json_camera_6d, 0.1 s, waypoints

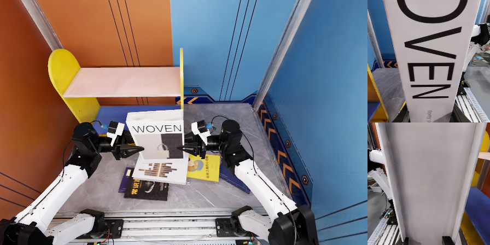R -12 77 632, -100 2 0, -1 -76 65, 32. L -156 78 630, 100 -2 2, 2 75 -66, 40. Camera 873, 0 -64 -77
{"right": {"position": [-0.012, 0.077, 0.632], "rotation": [-0.010, -0.647, -0.763, -0.014, -0.763, 0.647], "gripper": 0.032}, "left": {"position": [-0.156, 0.078, 0.630], "rotation": [0.003, -0.657, -0.754, 0.025, 0.754, -0.657], "gripper": 0.040}}

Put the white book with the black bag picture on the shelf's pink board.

{"right": {"position": [-0.012, 0.077, 0.631], "rotation": [-0.006, -0.647, -0.762, -0.010, -0.762, 0.647], "gripper": 0.012}, "left": {"position": [-0.156, 0.078, 0.629], "rotation": [0.004, -0.650, -0.760, 0.023, 0.760, -0.650], "gripper": 0.012}}
